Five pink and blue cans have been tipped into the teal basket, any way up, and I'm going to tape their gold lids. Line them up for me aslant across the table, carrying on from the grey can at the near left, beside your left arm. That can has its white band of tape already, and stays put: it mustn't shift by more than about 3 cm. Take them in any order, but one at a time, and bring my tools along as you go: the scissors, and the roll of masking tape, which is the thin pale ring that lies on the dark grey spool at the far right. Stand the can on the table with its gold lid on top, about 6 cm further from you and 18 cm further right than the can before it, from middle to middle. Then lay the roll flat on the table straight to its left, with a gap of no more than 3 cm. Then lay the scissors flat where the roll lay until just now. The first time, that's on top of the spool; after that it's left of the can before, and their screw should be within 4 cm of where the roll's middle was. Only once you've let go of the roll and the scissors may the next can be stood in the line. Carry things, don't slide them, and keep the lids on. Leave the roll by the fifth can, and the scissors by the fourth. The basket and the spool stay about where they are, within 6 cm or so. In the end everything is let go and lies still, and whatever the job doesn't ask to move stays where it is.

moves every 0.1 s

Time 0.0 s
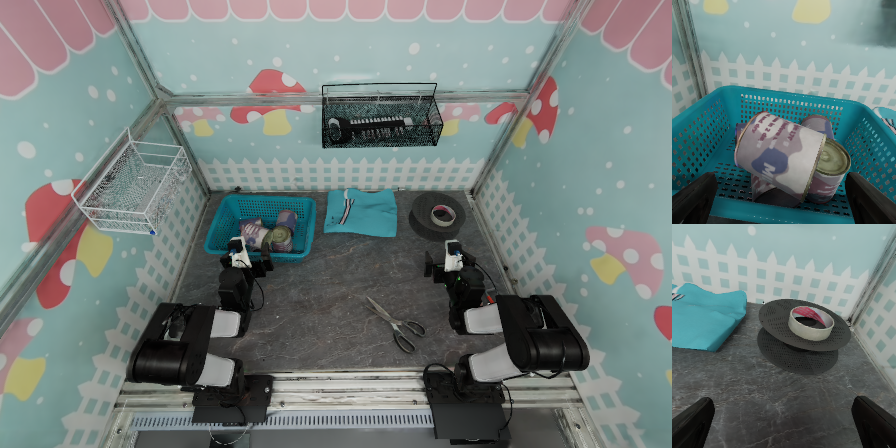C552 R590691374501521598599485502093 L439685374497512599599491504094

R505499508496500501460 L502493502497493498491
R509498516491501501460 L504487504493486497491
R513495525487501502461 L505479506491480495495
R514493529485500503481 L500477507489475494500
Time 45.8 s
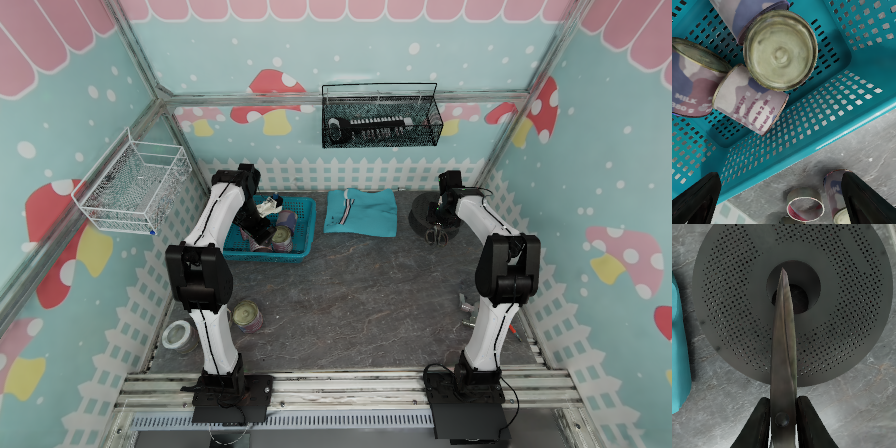C552 R594694407514590542595499470016 L444682381501600507577504436088

R521495538508513499490 L514512523503499495500
R521495537507513499490 L514511524503499495500
R522495543508513499490 L515511527504499495500
R521495539508512499490 L514512524503499495500
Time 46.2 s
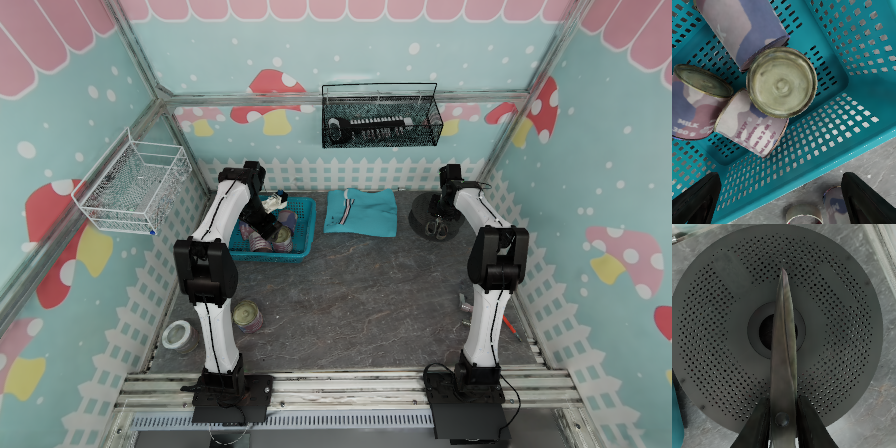C552 R600696417519589541592499460016 L447684386505599510577502437088

R516500528507509499490 L513511520502499496500
R512502520507506499490 L511509519502499496500
R508503518507504499490 L510509517502499497500
R507502519508503499490 L508509514502499497500
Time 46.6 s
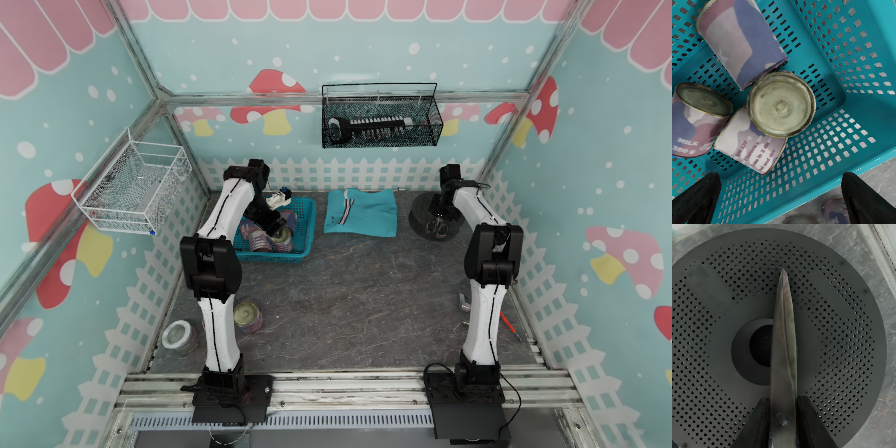C552 R602700419521590539590498455016 L450685390508599511578501437088

R507501521508503499490 L506509513501499498500
R507499521509502499490 L506509513
R508498521509502499490 L506509513502499498500
R508499520509502499490 L506509511
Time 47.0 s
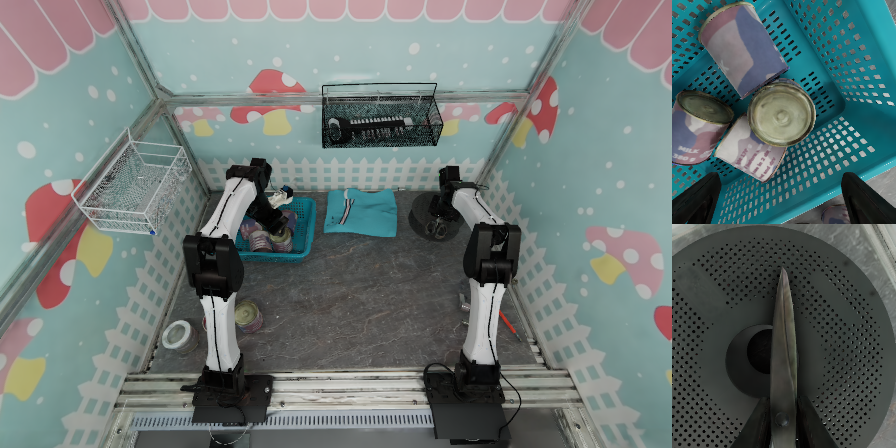C552 R603702420521590539589499455016 L452685391509599512578501437088

R507502520508502499490 L506509511
R506501518507502499490 L504509511
R505500516507501499490 L503509509
R504499514506501500490 L502508508
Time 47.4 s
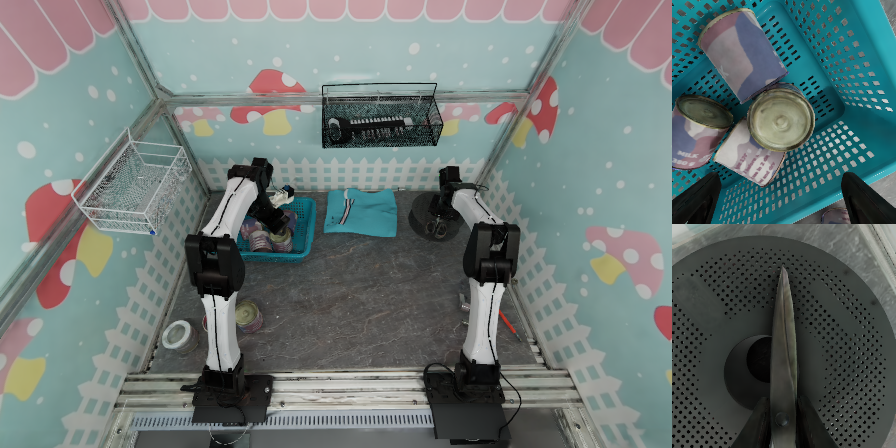C552 R604703422522589541589499454016 L452685392509599512578501437088

R504499513506501500490 L502508507
R504498513506501500490 L502508507
R504498513506501500490 L502508507
R503498512505501500490 L502507506
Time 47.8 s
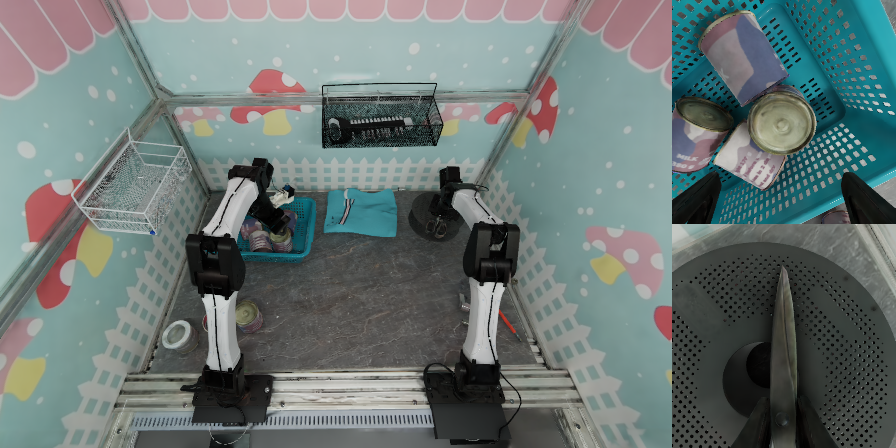C552 R604703423522588542589500454016 L453686393509599512578500438088

R501497509504501500490 L501505505
R500497507503500500490 L500502503
R500497505
R500497504
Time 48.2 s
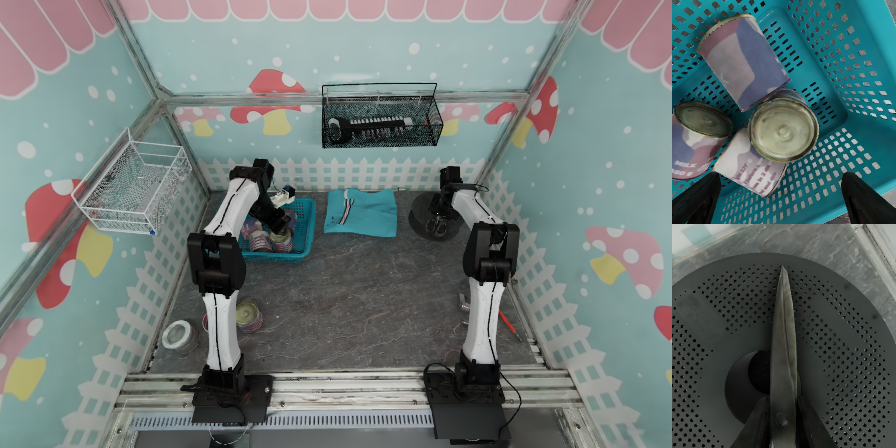C552 R605703425523587544588501453016 L453688394510599513578500438088

R500497503
R500498502
R499498500
R499498499
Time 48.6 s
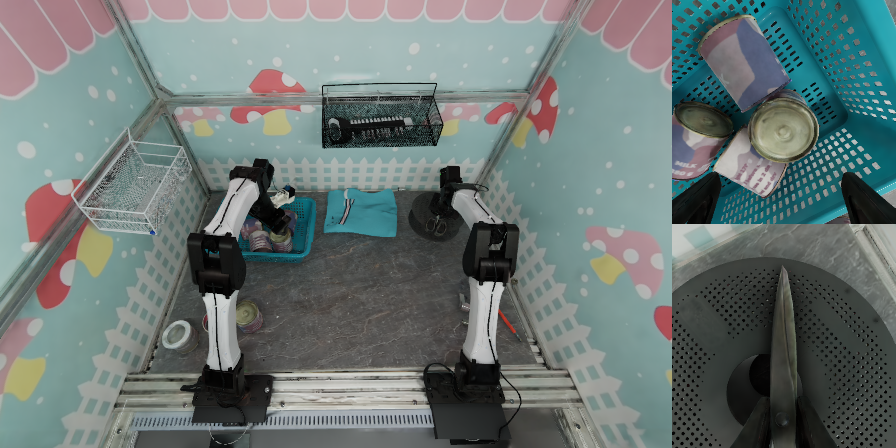C552 R605703425523587545588501453016 L453688394510599513578500438088

R499498499
R499498499
R499498500
R499498500
R500498499
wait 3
R499498500500500500522 L502509501
R500498500500500500522 L503519502
R500498500500500500519 L504526503
L504529502
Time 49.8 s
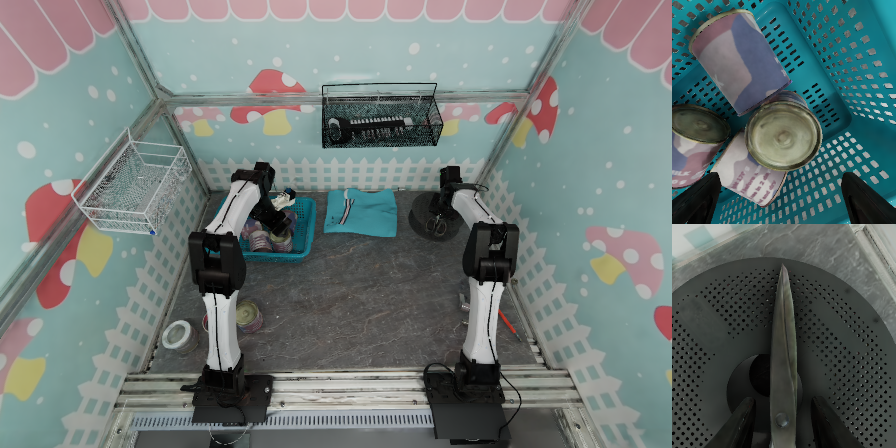C552 R605703425523587545588501453037 L453692394510599512578500438088

R497489495 L504527504
R495481490 L504526506
R495480490 L503520504
R495474488 L503520504
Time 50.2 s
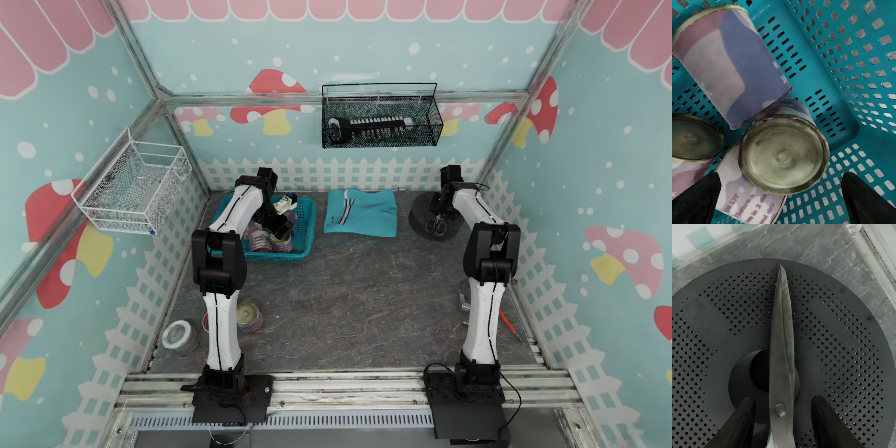C552 R605701424523587545588501453037 L454697396510599513578501437088

R494475487 L503520502
R493478485 L503522501
R493483486 L502521500
R492487486 L502519500
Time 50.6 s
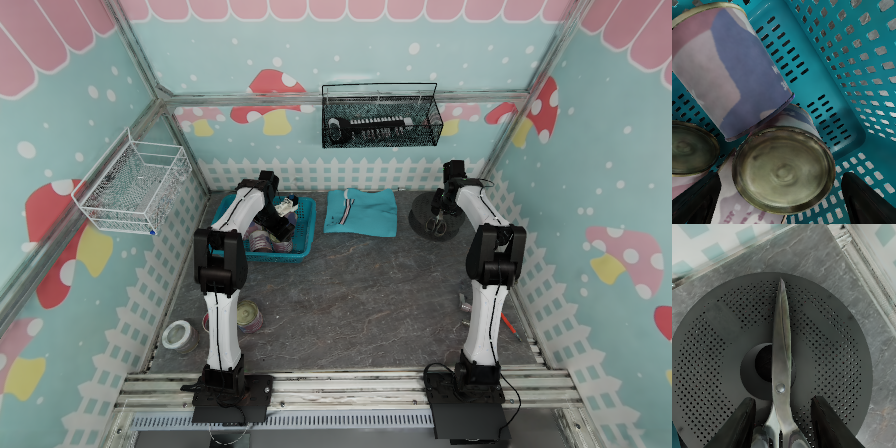C552 R604694423522586546588502453037 L454700397510599514578501437088

R493490487 L502517500
R493491487 L502517500
R494490487 L502519499
R494488487 L502519499
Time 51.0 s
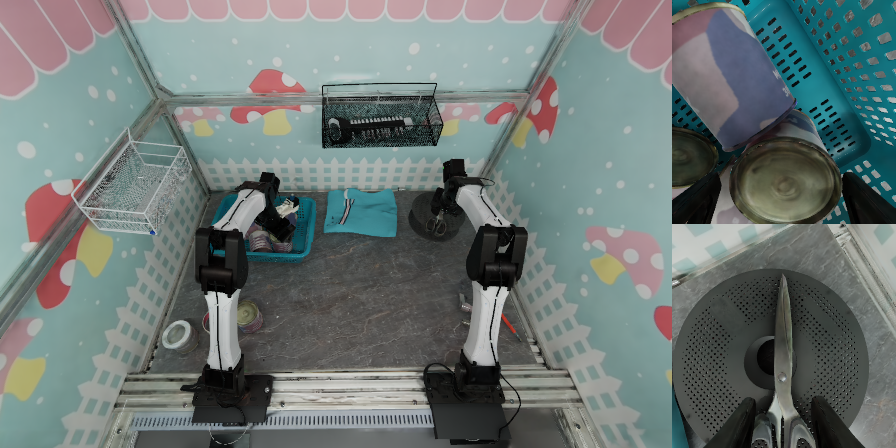C552 R603693421522586545588502453037 L455703397510598514578501438088

R495489488 L502518498
R496491489 L502515497
R496494491 L501512497
R496497491 L501511497
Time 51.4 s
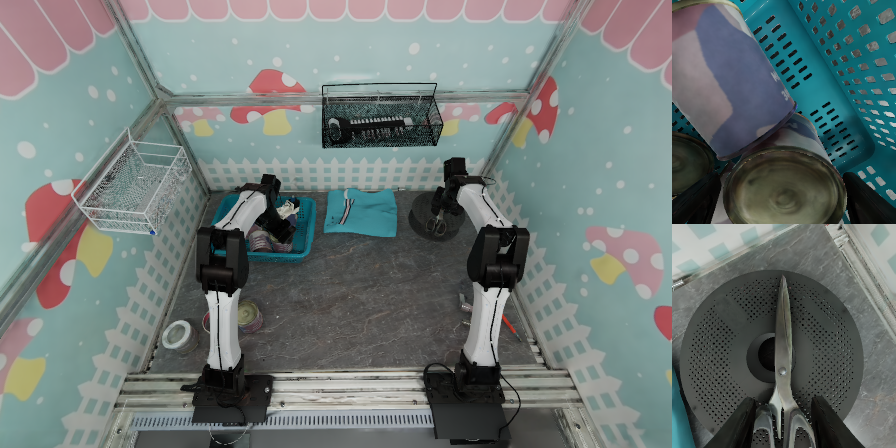C552 R603691420522586546588502453037 L455704398510598514578501437088

R496497492 L501510497
R497497492 L501510496
R498496494 L501510496
R499496496 L500509497
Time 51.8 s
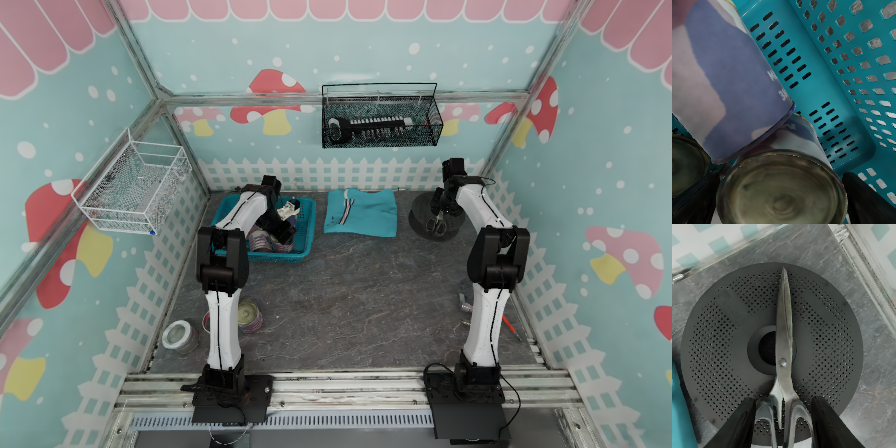C552 R602690419522587545588501453037 L455706397510599513578500438088

R501498498 L500505498
L499502499
R500502499
hold
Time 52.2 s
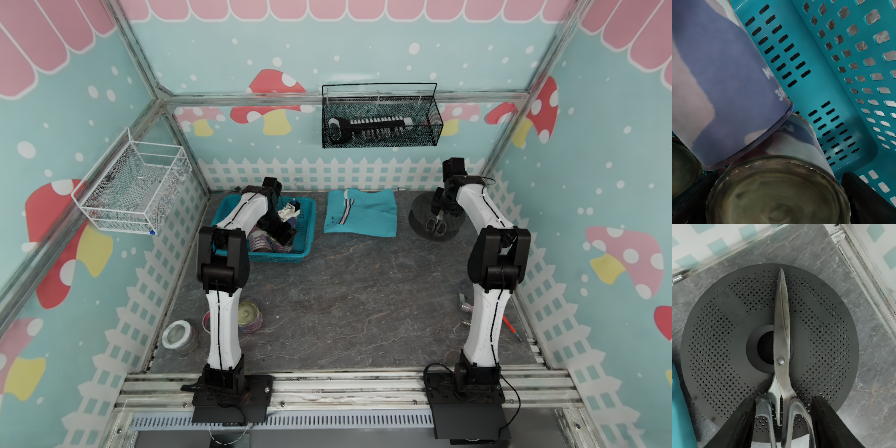C552 R602690418523587544588501453037 L455707397510599513578500438088

hold
hold
L499499500500500499460
L499499500500500499460
L500499500500500499460
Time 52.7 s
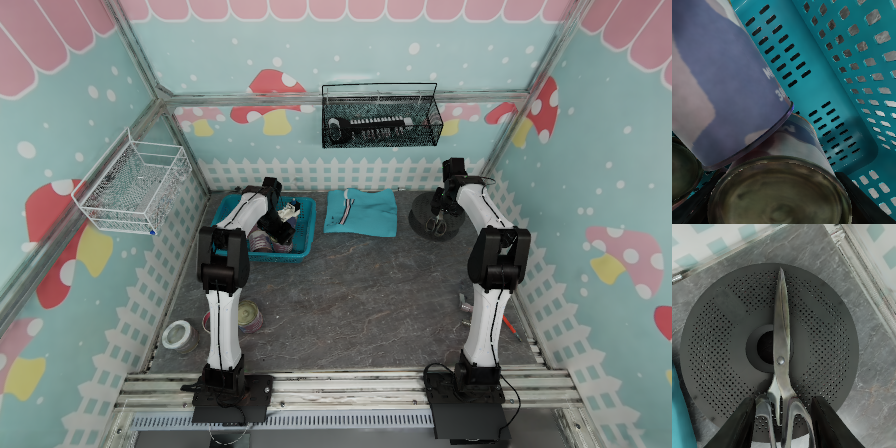C552 R602690418523587544588501453037 L455707397510599513578500438074

L501499500500500499460
L501499500500500499460
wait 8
L501485500
L501472499
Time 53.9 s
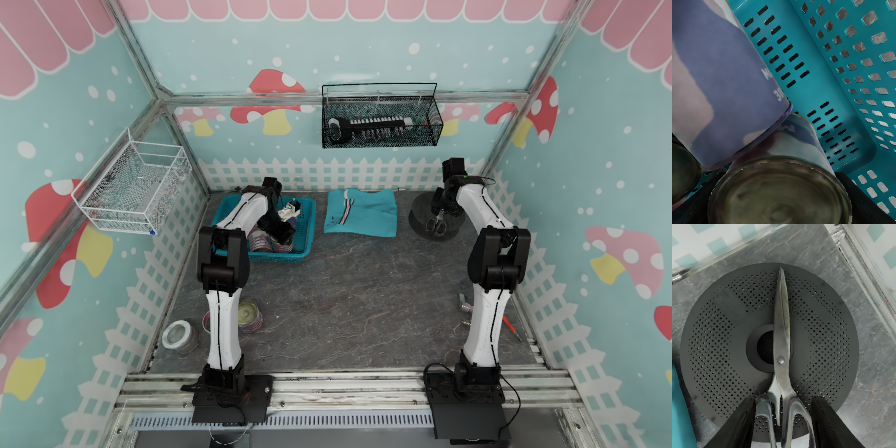C552 R602690418523587544588501453037 L456706396511599512578499438074

L510459487506500498490
L517452476512499498490
L518440469514499498490
L520424478517499497490
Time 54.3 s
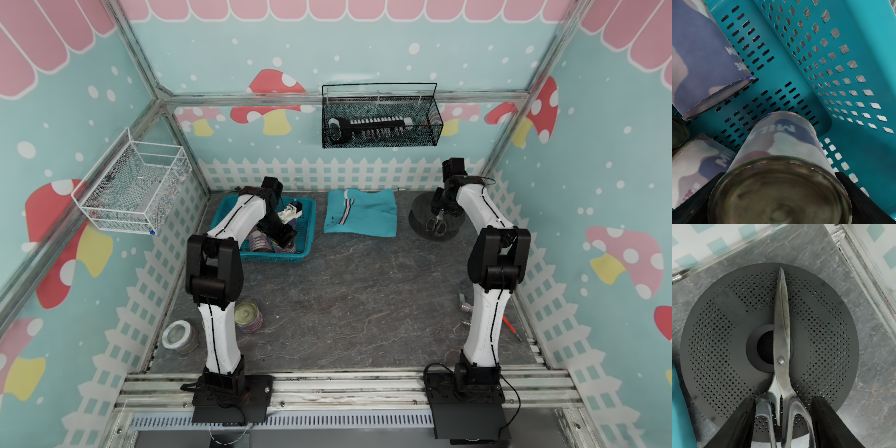C552 R602690418523587544588501453037 L461694387514598517578500437074

L514416492515499498490
L507420490508498499490
L506425480502498501490
L507430466
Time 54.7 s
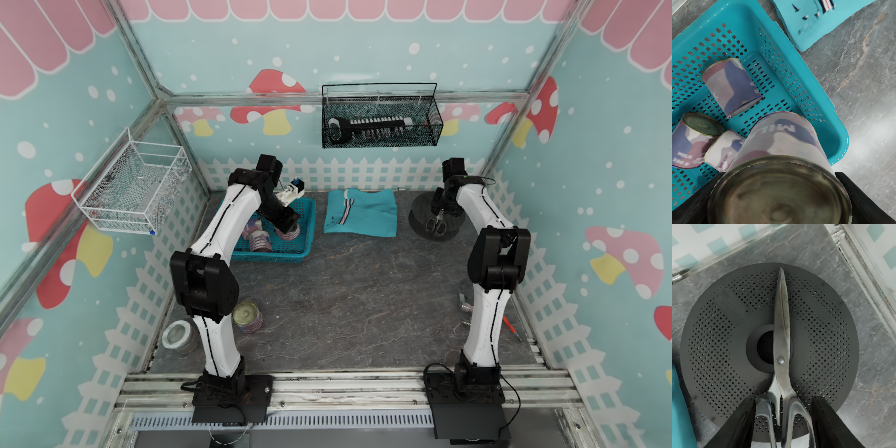C552 R602690418523587544588501453037 L465670386517594528578504437074

L510454452495499503490
L510471446495498503490
L508481447496498503490
L502487464499497503490
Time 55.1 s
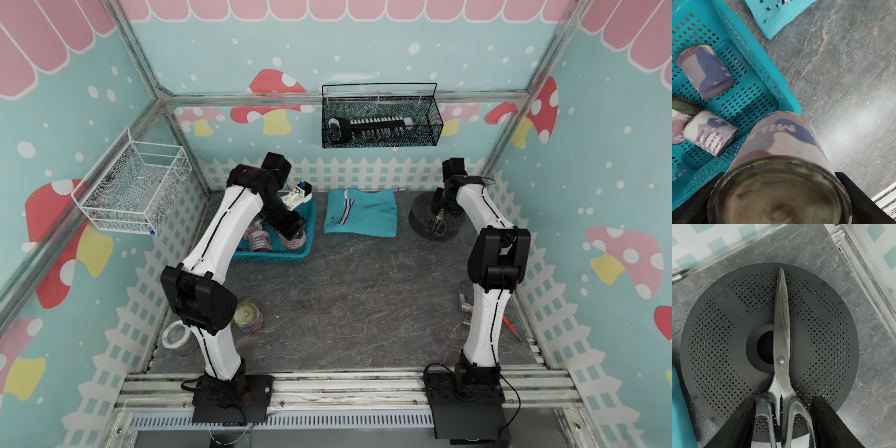C552 R602690418523587544588501453037 L472661371518596522576500436074

L501499470501497503490
L502511473502496503490
L505519469502497503490
L506508482506497501490
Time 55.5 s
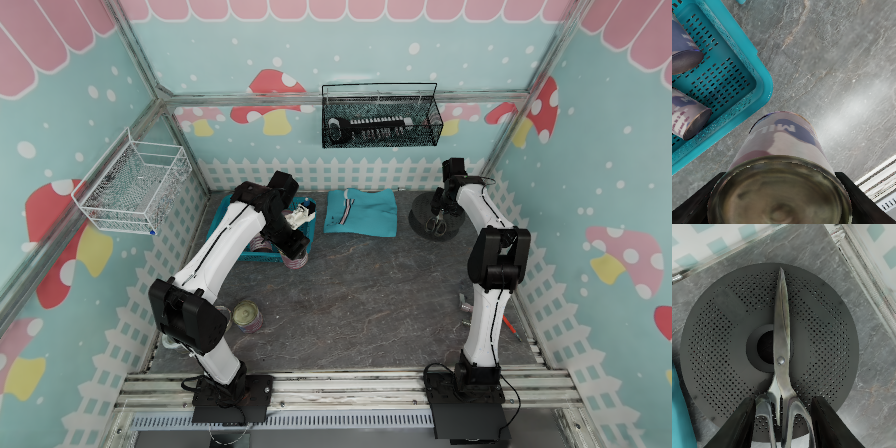C552 R602690418523587544588501453037 L474667358516598515576497436074

L506509489508497500490
L506514492509496500490
L507523487507497501490
L506516493507498501490
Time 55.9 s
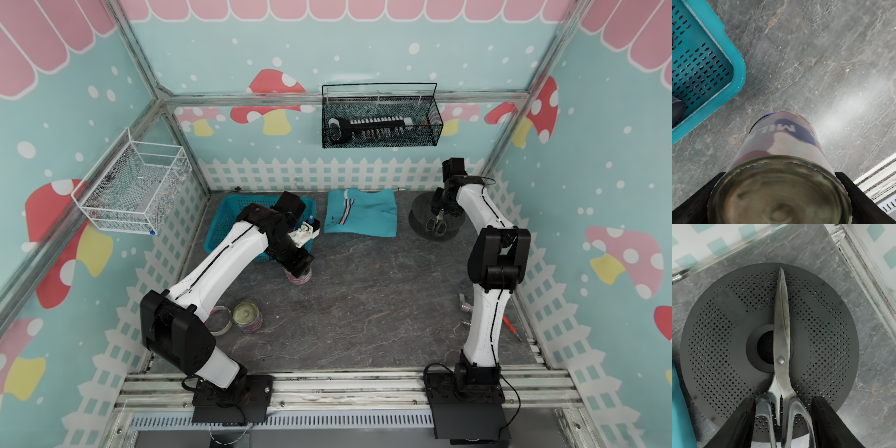C552 R602690418523587544588501453037 L477675350516598514577497436074

L506516497507497501490
L506519497506497501490
L507526492504497502490
L506519495504497502490
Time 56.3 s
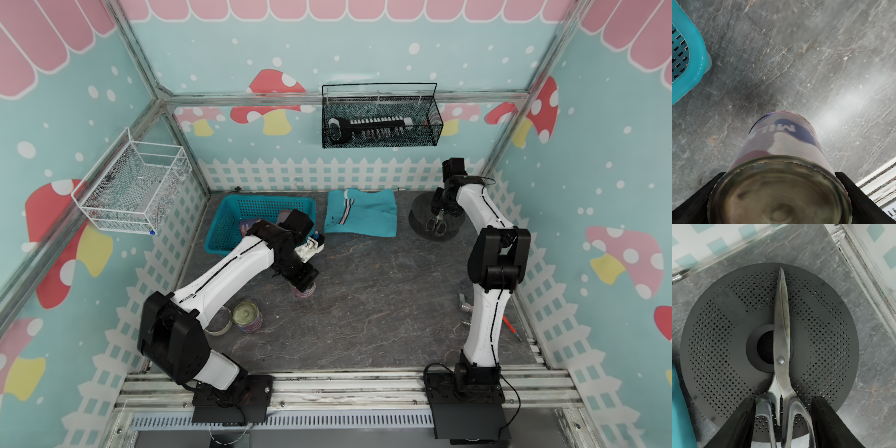C552 R602690418523587544588501453037 L479685344515598511577496436074

L505520500505497502490
L505524503506497502490
L504530501505497503490
L504525503504498502490
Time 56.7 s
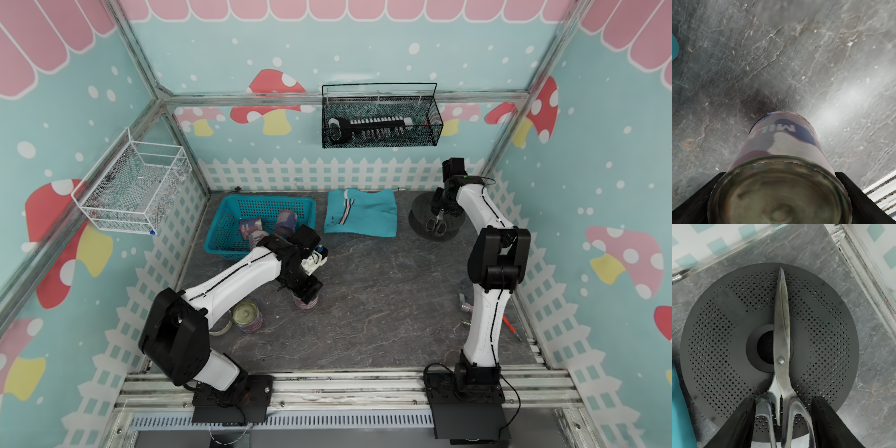C552 R602690418523587544588501453037 L481695340513599509577496437074

L503520508505498502490
L502518511506498501490
L501519509505498502490
L500517508505498502490
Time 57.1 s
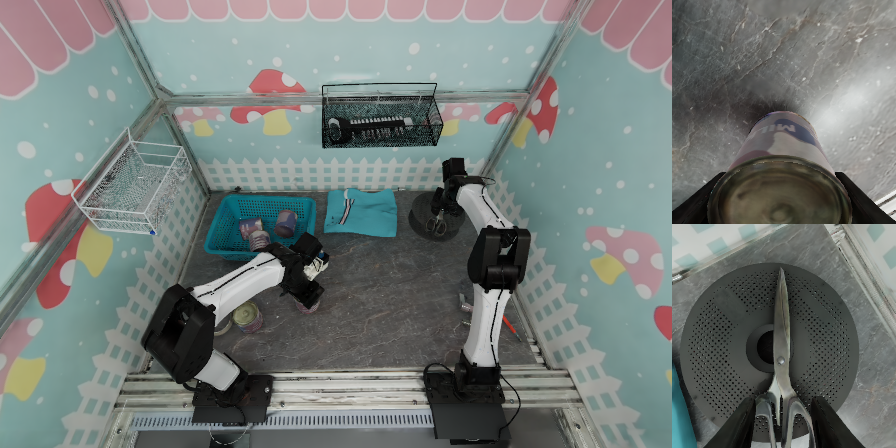C552 R602690418523587544588501453037 L482701340513599510578496437074

L501513508505499502490
L500510508505499502490
L499509508505499502490
L498509508504499503490
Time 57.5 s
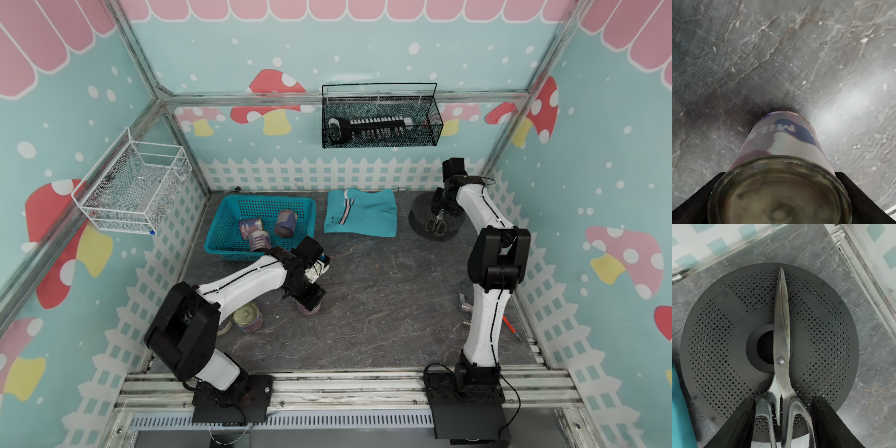C552 R602690418523587544588501453037 L482704340514599510578496437074

L498510507504499503490
L498509507504499503490
L498506506504499503490
L498503507504499503490
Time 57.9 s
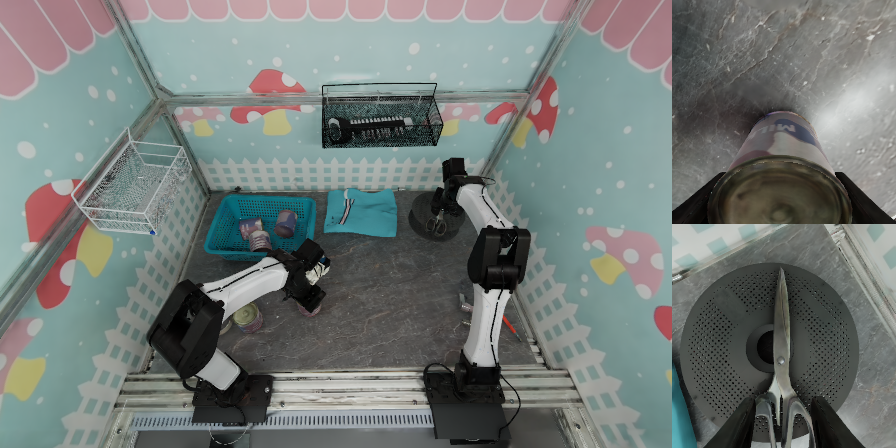C552 R602690418523587544588501453037 L483707340514599510578496438074

L498501507504499503490
L497501507504499503490
L497501506504499503490
L497501506504499503490
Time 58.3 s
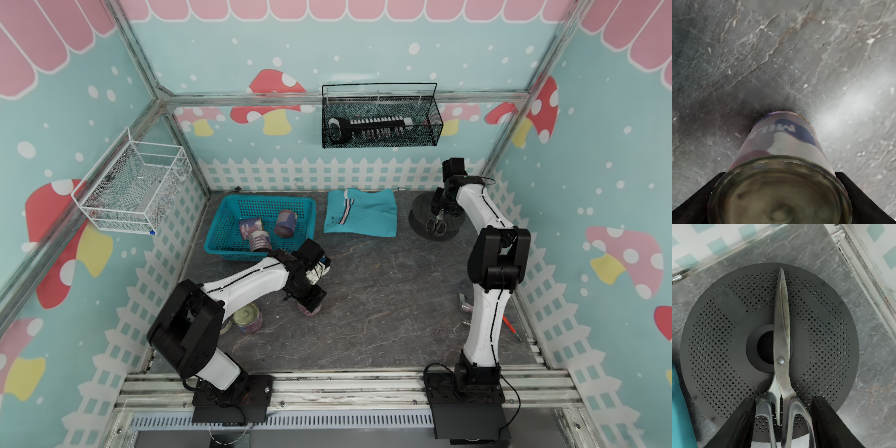C552 R602690418523587544588501453037 L483707341513598512578497438074

L497501505503499503490
L497501503
L498501502
hold
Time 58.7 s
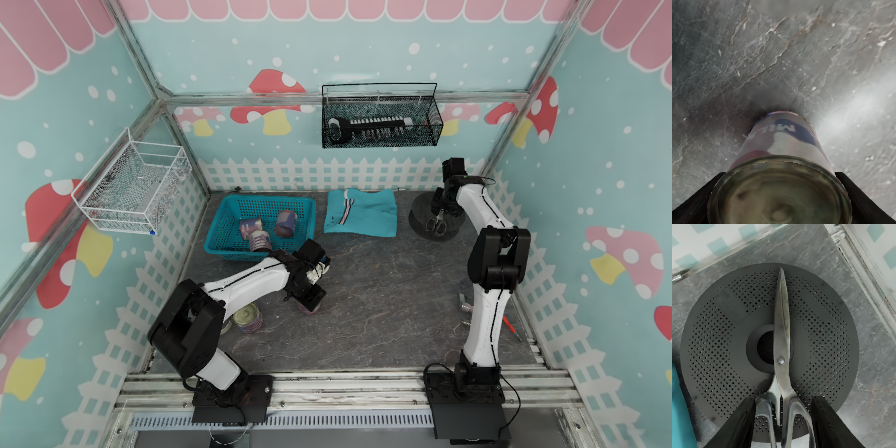C552 R602690418523587544588501453037 L482707342511598514579500438074

hold
hold
hold
L500500499499500499520
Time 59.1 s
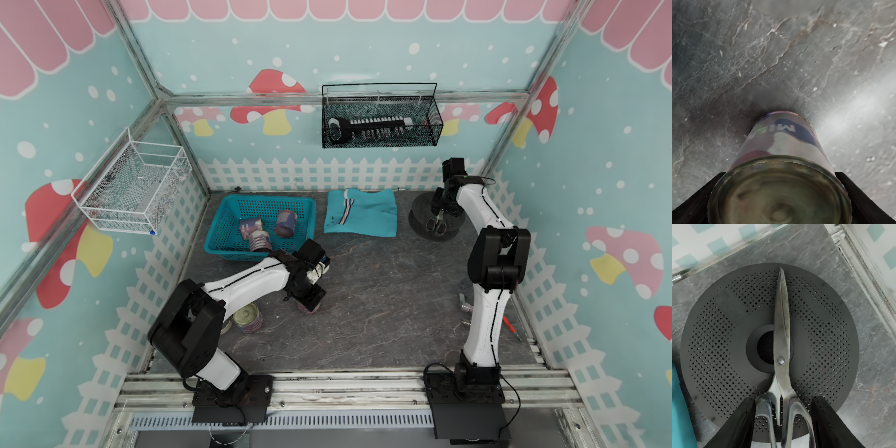C552 R602690418523587544588501453037 L482707342511598514579500438074

L500500499499500499520
L500500499500500500518
hold
hold
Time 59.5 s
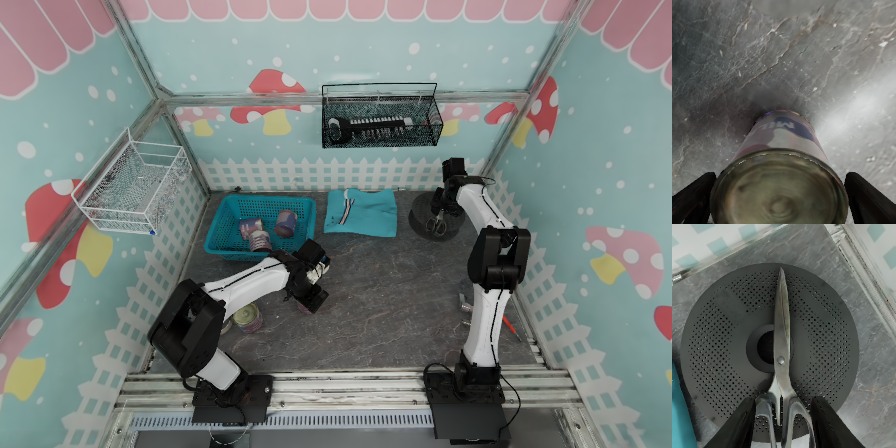C552 R602690418523587544588501453037 L482707342511598514579500438093

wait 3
L500493499
L499486499
L498474498499497499500
L499462498500494499500
L497453500500486498500
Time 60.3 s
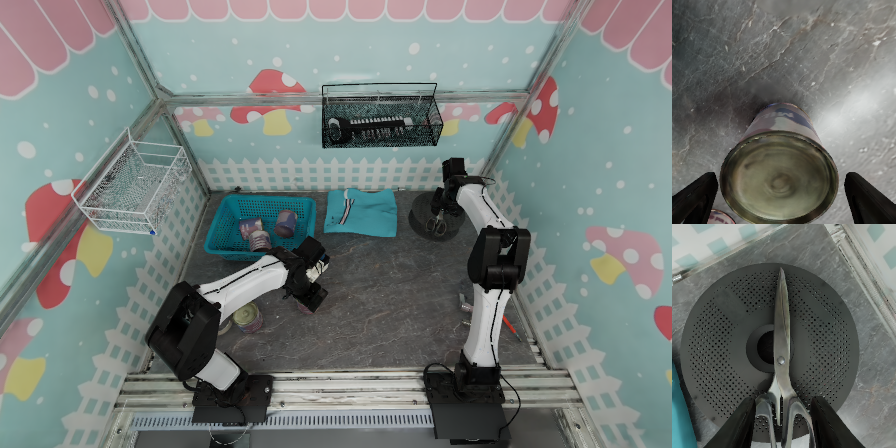C552 R602690418523587544588501453037 L482702342510599513581500441093

L492453497499479498500
L482460494497475499500
L474466492495472500500
L466471493495471501500
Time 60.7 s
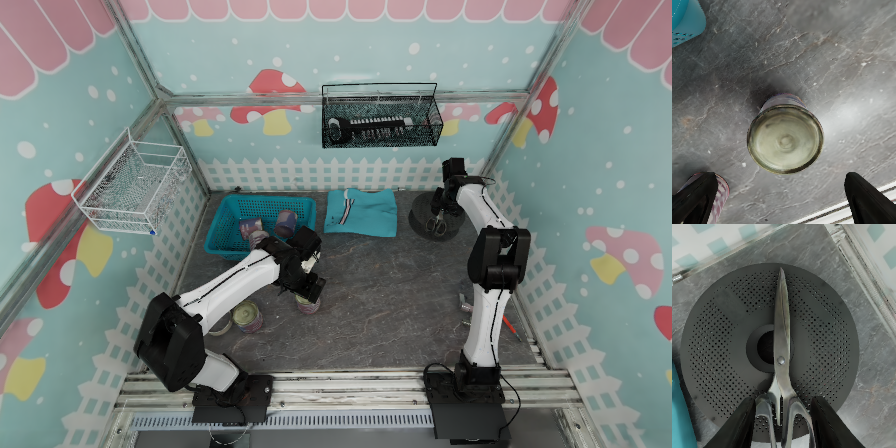C552 R602690418523587544588501453037 L479691341510599514592496460093

L462473495496470501500
L460477495496470501500
L460479495497471500500
L460482495497471500500
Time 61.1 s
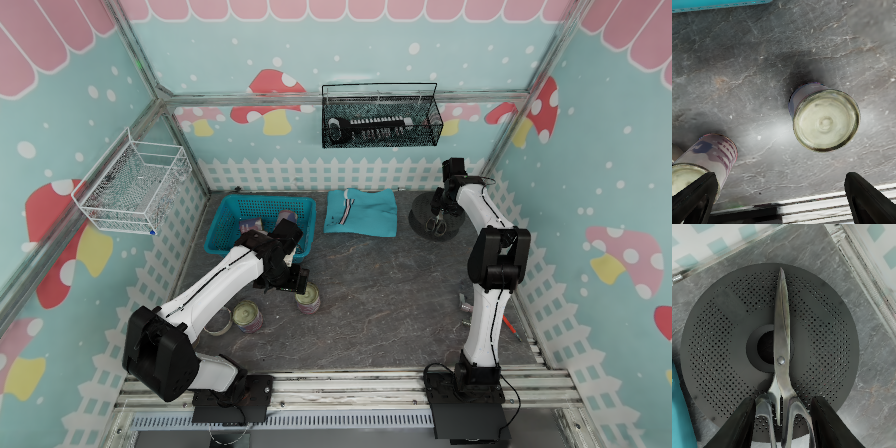C552 R602690418523587544588501453037 L467686340506599512599496489093

L460484495497471500500
L461488495497472500500
L461492495497472500500
L461496495497473499500
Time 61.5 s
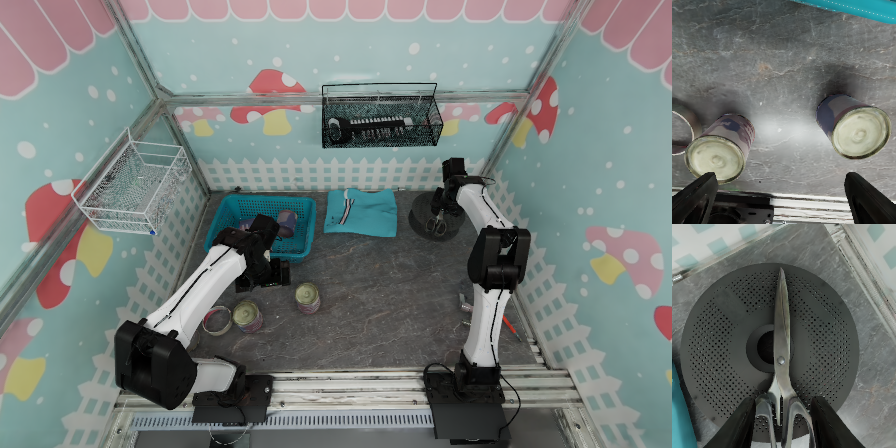C552 R602690418523587544588501453037 L456684340503599511598495518093

L461500494497473499500
L462506492496473499500
L465510491496473499500
L467513492496473499500
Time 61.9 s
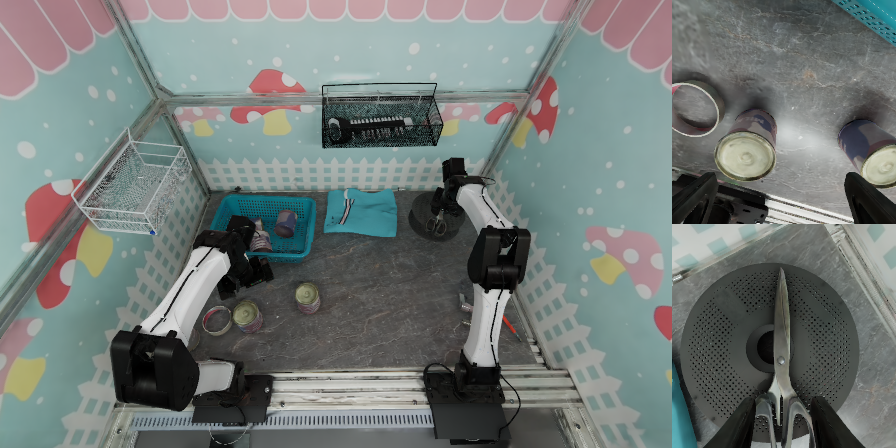C552 R602690418523587544588501453037 L443687338500600508589496546093

L469514494497473499500
L470516497498473499500
L471518498499473499500
L471520499498473499500
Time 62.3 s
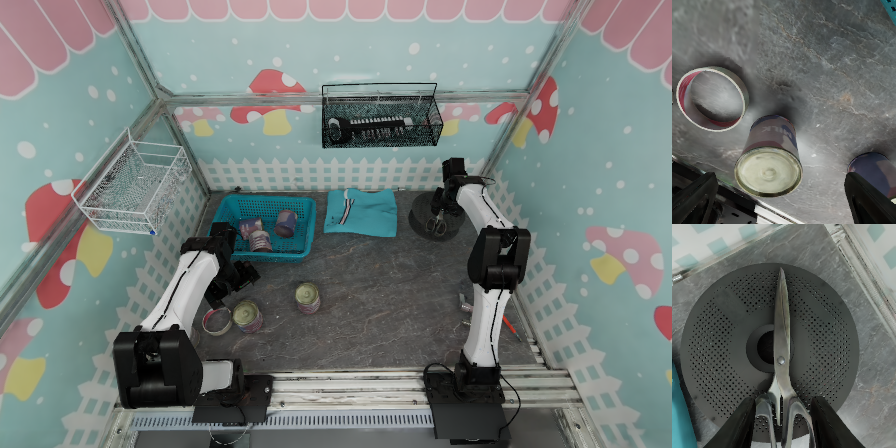C552 R602690418523587544588501453037 L433692337499600504573497569093

L471521499498473498500
L472520500498474498500
L476518500498477499500
L481514500499481499500
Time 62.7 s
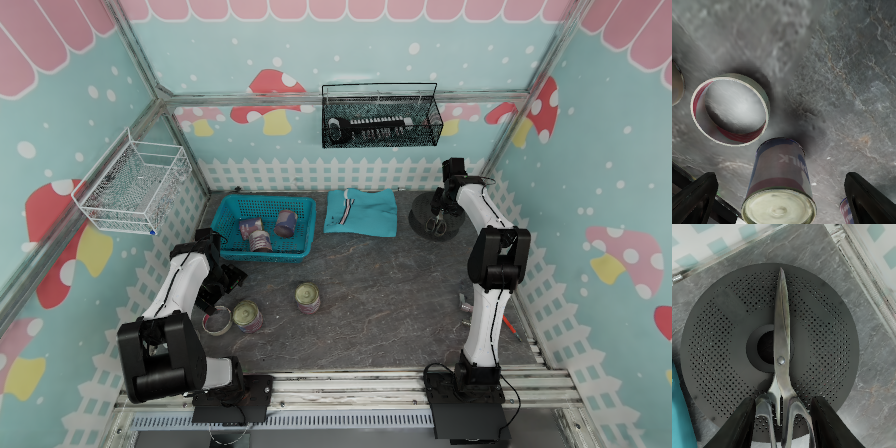C552 R602690418523587544588501453037 L425699337500600502553498585093

L484512500499485499500
L486510499499487499500
L488509499499489499500
L490508498498491499500
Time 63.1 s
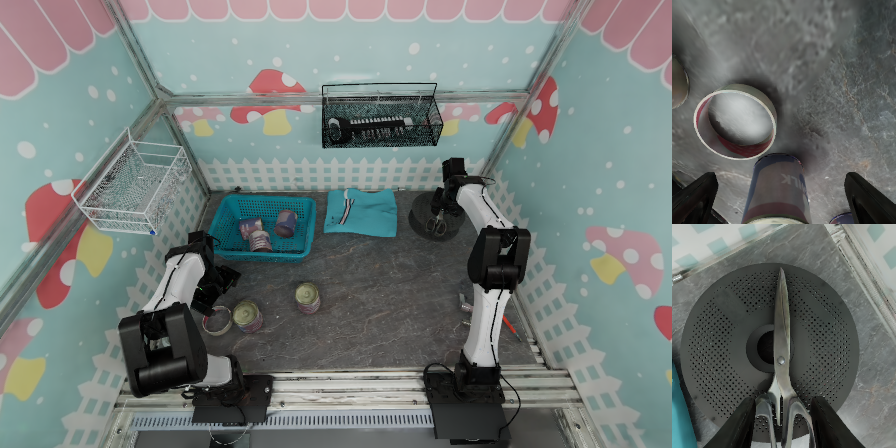C552 R602690418523587544588501453037 L421702337499600502542498591093

L491507498498492499500
L491506497498492499500
L492506497498493499500
L493506496498493499500
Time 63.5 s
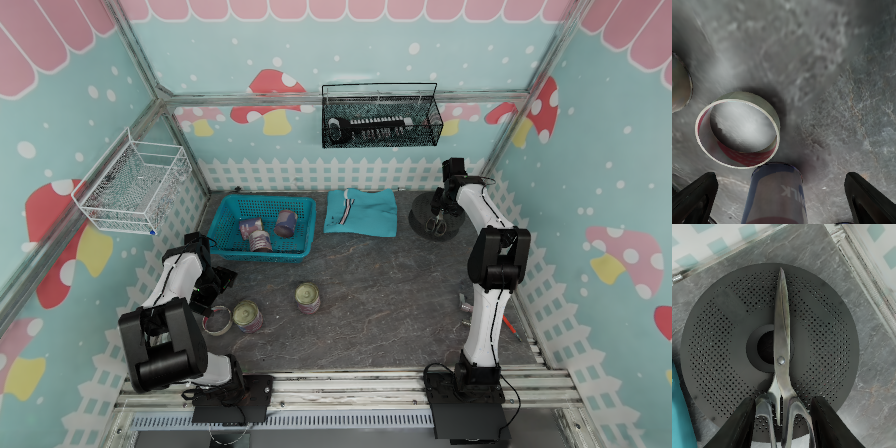C552 R602690418523587544588501453037 L418703337500600502536499593093

L495505496498495499500
L497503496498497499500
L498501497
L498501496
L498501496
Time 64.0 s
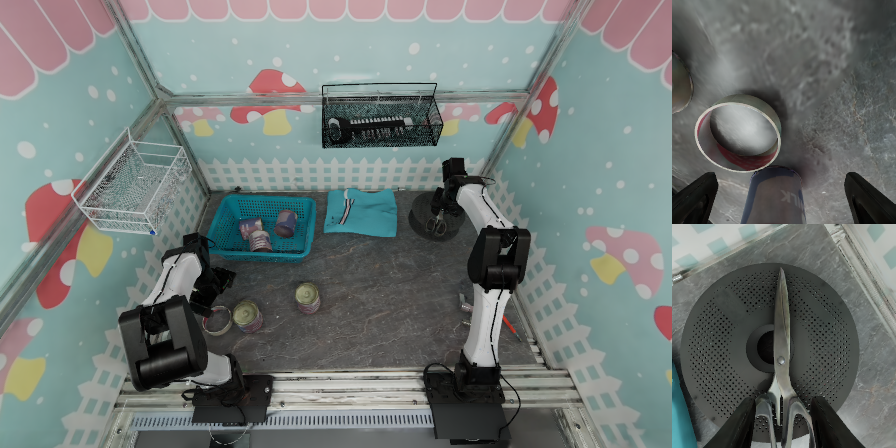C552 R602690418523587544588501453037 L418704337500600501534499594093

L498501496
L499501497
L500500497
L501500498
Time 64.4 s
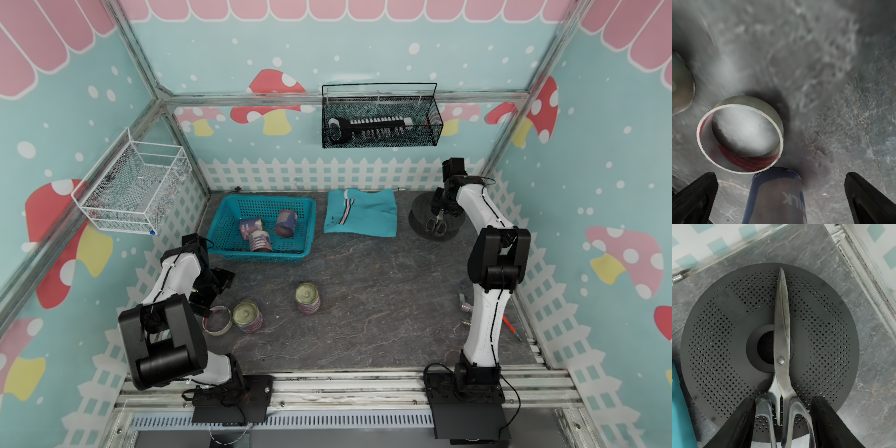C552 R602690418523587544588501453037 L417705337500600500533500595093

L501499498
hold
hold
hold
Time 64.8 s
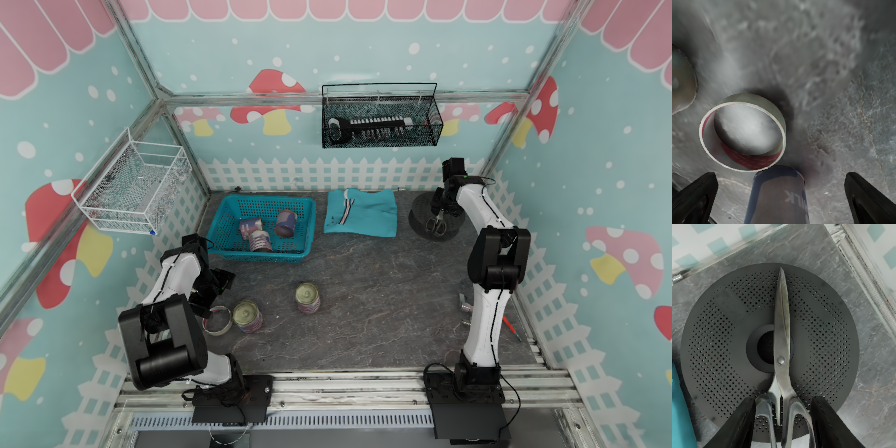C552 R602690418523587544588501453037 L417705336501600499533500595093

hold
hold
hold
L499501501501500500460
L500503501501500500460
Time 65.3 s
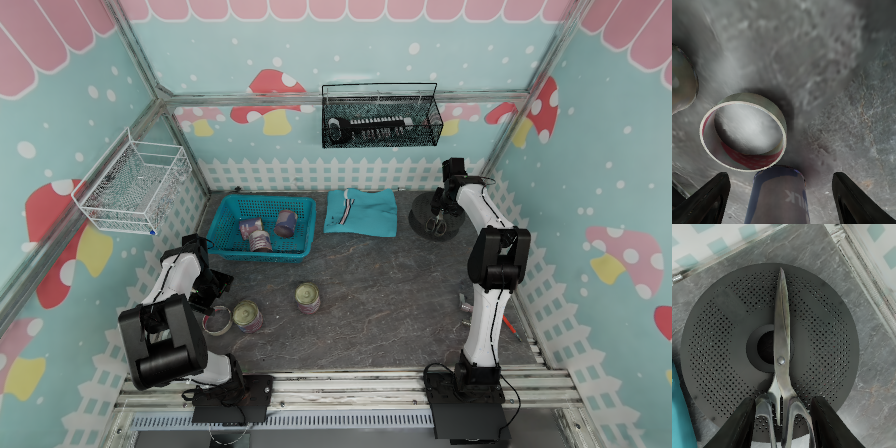C552 R602690418523587544588501453037 L417705336501600499533500595065

L500504501501500500461
L500506501501500501482
L500508500501500501491
L500509500
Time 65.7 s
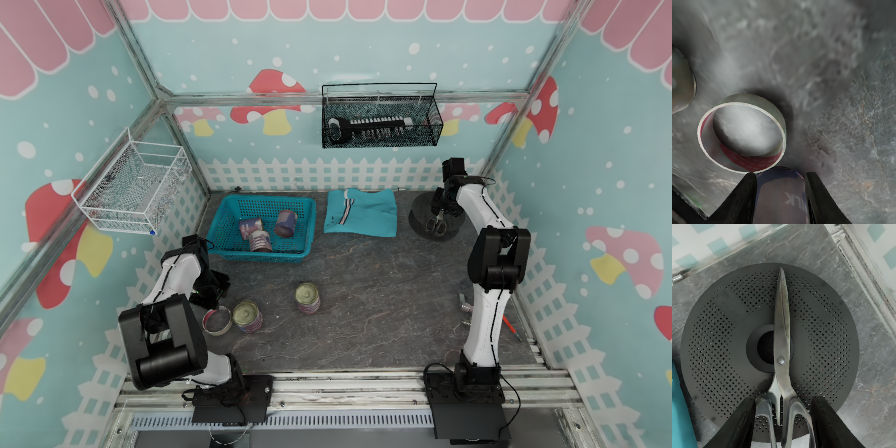C552 R602690418523587544588501453037 L417706336501600500532500595037

L500508500
L499508501
L500511501
L500513501
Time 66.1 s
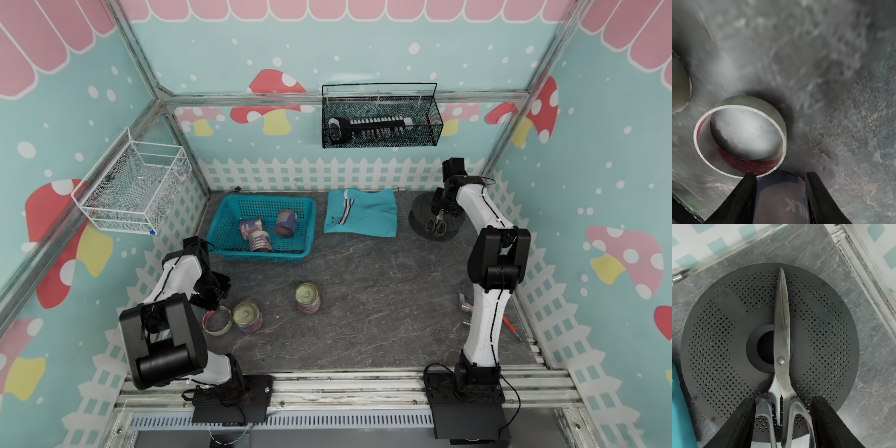C552 R602690418523587544588501453037 L417707336501600500532500595037

L500516500
L499518501
L499519502
L499519503
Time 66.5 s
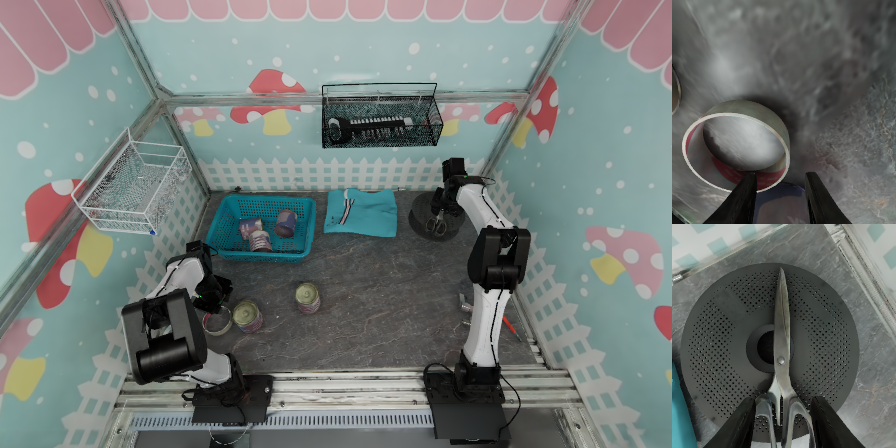C552 R602690418523587544588501453037 L418712335501600499532501595037

L499513503
L499512503
L499511503
L499513502
